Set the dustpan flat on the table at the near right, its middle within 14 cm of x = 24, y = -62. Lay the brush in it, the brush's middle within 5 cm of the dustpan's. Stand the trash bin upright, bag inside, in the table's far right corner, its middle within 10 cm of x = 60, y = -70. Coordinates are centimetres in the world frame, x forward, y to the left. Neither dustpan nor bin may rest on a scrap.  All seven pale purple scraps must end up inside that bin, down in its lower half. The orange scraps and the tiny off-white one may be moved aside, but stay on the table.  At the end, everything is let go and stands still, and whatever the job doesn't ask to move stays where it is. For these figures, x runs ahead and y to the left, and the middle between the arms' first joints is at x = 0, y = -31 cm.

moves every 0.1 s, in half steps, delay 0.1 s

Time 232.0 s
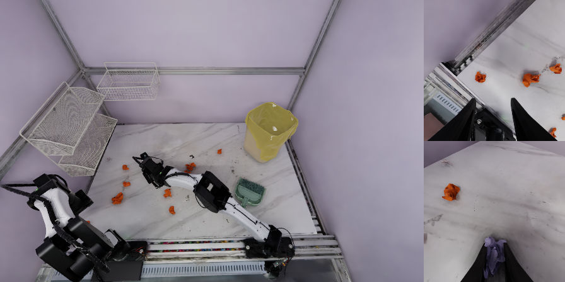C551 R417722383452567557577501564022 L367697320486598513565500576052

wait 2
R511470506500502500500
R524444512500504500500
R547406520498508500500
R567366527498510500500
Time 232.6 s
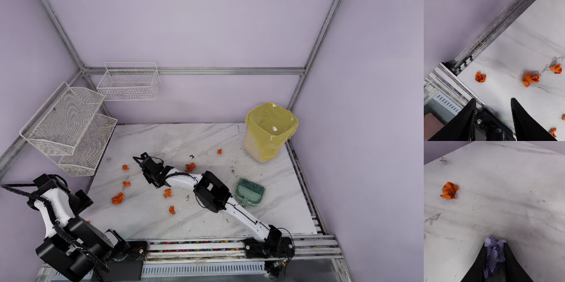C551 R419722383454569556577500564022 L367697320486598513565500576052

R553370525499508504500
R559356526501510506500
R570366519497510504500
R594378517494512499500
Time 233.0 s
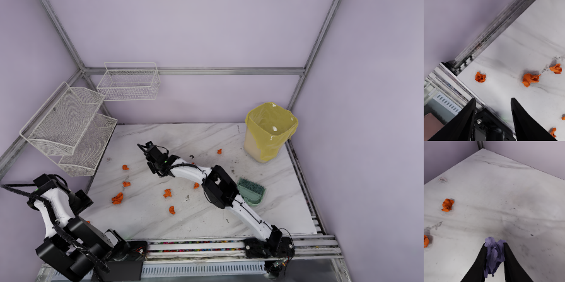C551 R428705389457569558581501559022 L367697320486598513565500576052

R604374519492512499500
R617374527494514501500
R621378528494514501500
R626392522492514499500
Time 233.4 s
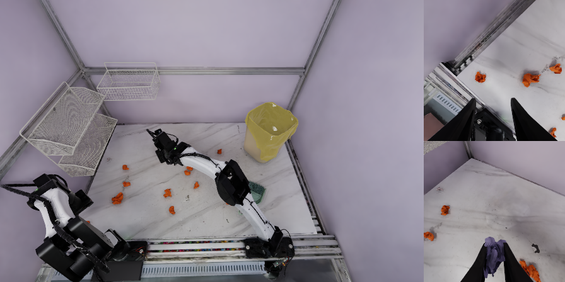C551 R444688396461570560585502553022 L367697320486598513565500576052

R625402518492512499500
R612420510492510497500
R601432504492508497500
R589440502494506497500
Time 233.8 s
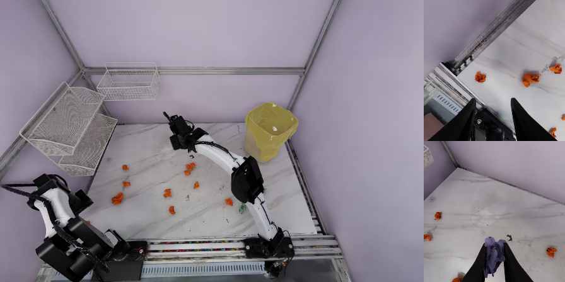C551 R462675402467572561590504544022 L367697320486598513565500576052

R564452494
R564448494498502498500
R569440497500502500500
R581432503500504500500
